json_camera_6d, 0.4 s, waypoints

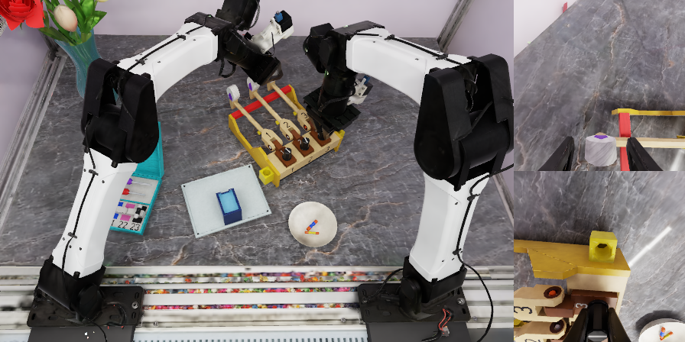R 151 -89 784, -1 51 86, 63 67 -39, 16. L 35 -248 842, 55 5 83, 56 72 -41, 48. Camera 709, 1 -51 -86
{"right": {"position": [0.151, -0.089, 0.784], "rotation": [0.774, -0.541, 0.329, 0.633, 0.671, -0.387], "gripper": 0.016}, "left": {"position": [0.035, -0.248, 0.842], "rotation": [0.622, -0.689, -0.372, 0.557, 0.723, -0.409], "gripper": 0.048}}

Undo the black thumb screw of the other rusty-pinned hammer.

{"right": {"position": [0.151, -0.089, 0.784], "rotation": [0.774, -0.541, 0.329, 0.633, 0.671, -0.387], "gripper": 0.009}, "left": {"position": [0.035, -0.238, 0.857], "rotation": [0.624, -0.691, -0.365, 0.557, 0.721, -0.412], "gripper": 0.041}}
